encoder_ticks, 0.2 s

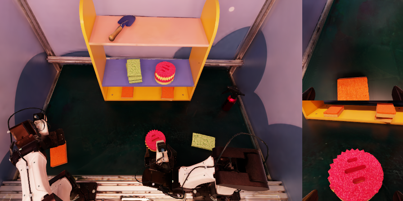R joints 86 93 25 11 63 54, 170 -59 60, 91 16 -38, 17 -99 -1, 97. L joints 37 48 28 -32 11 19, 210 425 110, 59 21 -78, 27 -96 -5, 97. Camera -104 -4 857, 57 -2 -82, 0 -100 3
3027,3106,2335,2171,2769,2667,97,2474,2593,2371,1684,2174,2260,97

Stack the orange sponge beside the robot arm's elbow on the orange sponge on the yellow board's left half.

3027,3106,2335,2171,2769,2667,98,2512,2582,2322,1662,2191,2275,98
